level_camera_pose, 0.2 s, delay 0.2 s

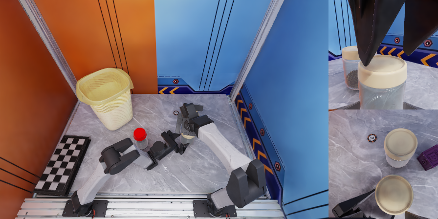R 117 735 450, 0 82 58, 99 9 -12, 73. L 115 838 468, 80 -6 60, 60 -1 -80, 71. Camera 881, 0 77 64, 100 0 0
R529684362500582558599509488073 L529709367580494560560499420071

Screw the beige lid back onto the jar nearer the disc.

R537685352494586551599500512074 L528711367579496561562499421061
